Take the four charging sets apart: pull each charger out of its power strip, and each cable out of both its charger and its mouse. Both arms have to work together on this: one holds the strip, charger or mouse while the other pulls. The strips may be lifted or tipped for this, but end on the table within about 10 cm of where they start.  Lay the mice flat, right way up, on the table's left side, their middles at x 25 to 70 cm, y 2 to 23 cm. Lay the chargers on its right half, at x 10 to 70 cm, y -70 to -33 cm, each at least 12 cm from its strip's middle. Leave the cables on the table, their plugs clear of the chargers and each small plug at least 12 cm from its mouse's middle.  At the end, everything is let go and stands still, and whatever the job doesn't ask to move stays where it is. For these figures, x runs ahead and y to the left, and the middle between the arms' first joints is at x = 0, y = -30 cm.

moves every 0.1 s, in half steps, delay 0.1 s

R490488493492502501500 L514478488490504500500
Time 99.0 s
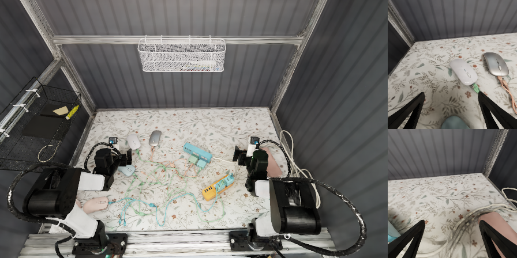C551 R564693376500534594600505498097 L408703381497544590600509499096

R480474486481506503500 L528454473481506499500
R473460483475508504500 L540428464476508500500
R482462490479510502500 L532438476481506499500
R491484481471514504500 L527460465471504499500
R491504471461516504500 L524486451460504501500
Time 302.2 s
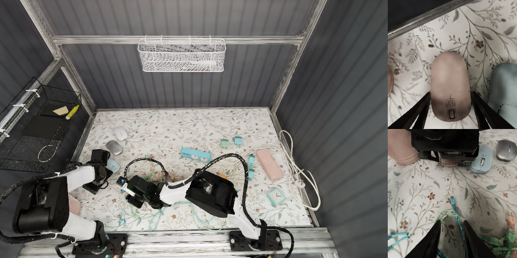C551 R427715328430566528536499593041 L384719343457588521544500590074

R529384493502502504500
R537370496503504507500
R543388498502504504500
R561420506495516494500 L511478495
R582446516489528485500 L521456490
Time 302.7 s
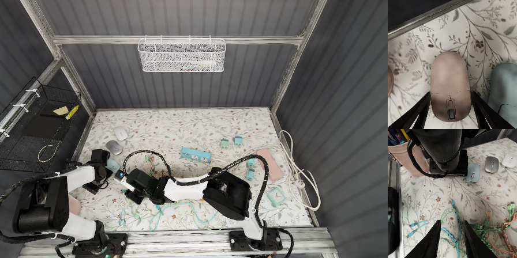C551 R431695327428564529537501593041 L384719343457588521544500590074

R575470518490528483500 L521454490
R579466526490532483500 L527436497
R584460530490534486500 L528432495
R574456527494530488500 L526440494
R579444531494534491500 L532440496
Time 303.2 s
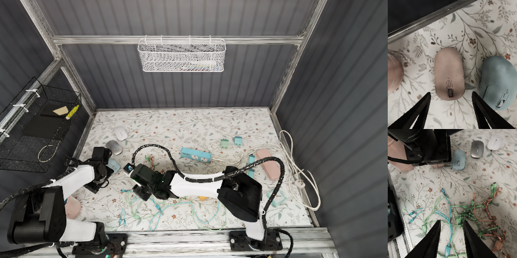C551 R445693330443575534553503585041 L389710343459588522545499589074

R580440532492536490500 L538444498500494503500
R572450526494532491500 L533450501500494503500
R580450529494534488500 L537452506502492504500
R589452526491536484500 L541454507501492506500
R580458522494530488500 L534460507501492506500
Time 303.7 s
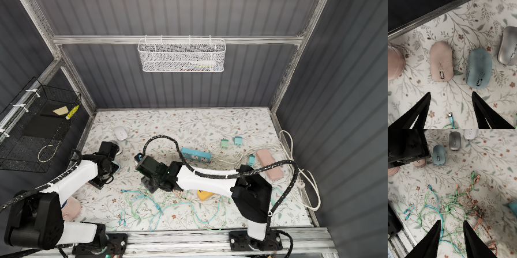C551 R456687335456581538569503573041 L398703344460589522546498589074

R587454522494532488500 L536458508499494504500
R594456522493534485500 L534456507499492504500
R581458517495530487500 L527458507498494506500
R587456519499534492500 L524462504501502508500
R596458516501536496500 L516466499501508508500
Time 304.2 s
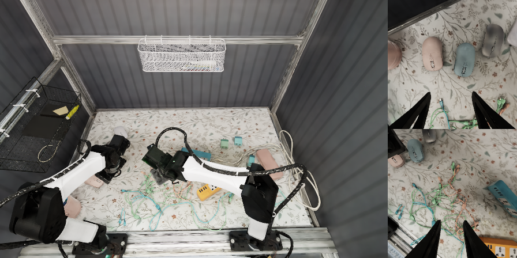C551 R467683340469586540580501560041 L406698348461589523547498588074

R593460517501534498500 L511468498501510508500
R601464519504538498500 L511460505504514508500
R606476516501538496500 L515452510506520509500
R600486511500536493500 L513452509506520509500
R604486512502536494500 L515448510507522507500
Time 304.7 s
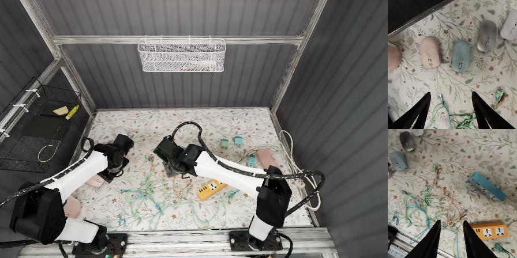C551 R483677344479587544592503539041 L410695348461588526554499584074

R607484511502538494500 L515448510507522507500
R600484507502534494500 L513450509507520507500
R604482509503536495500 L516448509507522507500
R606482508502538494500 L514448508506522509500
R600486507502536494500 L513450509506522509500
